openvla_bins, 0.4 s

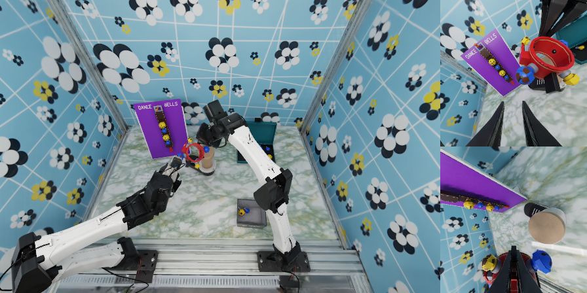R -84 -25 805, -54 22 81, 77 52 37, 8. L -199 82 741, 0 -58 82, 86 42 29, 29. Camera 880, 0 -63 -78

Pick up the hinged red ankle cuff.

128 128 128 128 128 128 0 151 139 126 137 125 146 78
